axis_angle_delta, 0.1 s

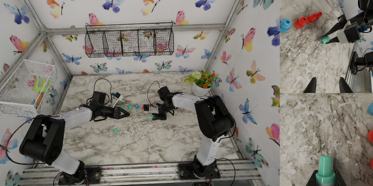R 307 -104 34, 2 46 -89, 100 -7 -2, 25. L 286 68 121, 7 -88 -47, -48 -45 76, 37. Camera -101 -6 808, 62 -1 -78, -4 -100 -1

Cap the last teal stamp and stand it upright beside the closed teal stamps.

right position: -0.1 3.3 4.2; rotation: 0.83 -0.52 -0.19 11.0; gripper: 0.0
left position: 0.6 -0.8 1.9; rotation: -0.82 -0.56 0.09 4.3; gripper: 3.7
